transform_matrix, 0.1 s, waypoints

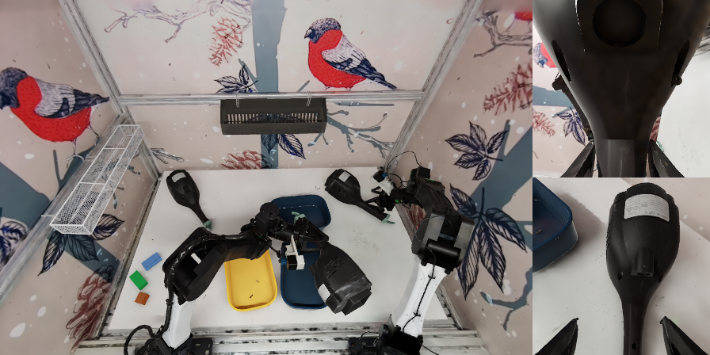R 504 -387 112, 47 59 -66, 78 -62 1, 72. L 249 -130 221, -33 -94 2, -14 3 -99, 45. Camera -93 43 896, 67 0 -74, -1 -100 0
right matrix: 0.404 0.784 0.471 0.504 0.519 -0.620 0.588 -0.387 0.753 0.007 -0.657 0.112; gripper: 0.072
left matrix: -0.935 -0.137 -0.327 0.249 0.326 0.030 -0.945 -0.130 0.140 -0.990 0.016 0.221; gripper: 0.045

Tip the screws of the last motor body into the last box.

right matrix: 0.405 0.782 0.474 0.504 0.514 -0.624 0.589 -0.387 0.756 0.005 -0.654 0.113; gripper: 0.073
left matrix: -0.870 -0.309 -0.384 0.238 0.348 0.168 -0.923 -0.131 0.349 -0.936 -0.038 0.178; gripper: 0.000
